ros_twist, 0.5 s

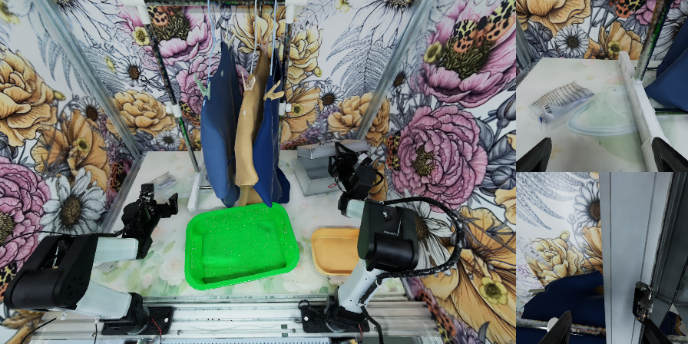R 509 -366 246, 97 19 13, 12 6 -99, 60. L 397 305 107, 96 -3 -27, -2 -100 3, 93. Camera -64 -64 795, 65 -1 -76, -1 -100 0

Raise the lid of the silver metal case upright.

right_twist: {linear: {x: 0.113, y: 0.019, z: -0.018}, angular: {x: 0.03, y: -0.25, z: -0.01}}
right_gripper: {position: 0.024}
left_twist: {linear: {x: 0.000, y: 0.000, z: 0.000}, angular: {x: 0.00, y: 0.00, z: 0.00}}
left_gripper: {position: 0.093}
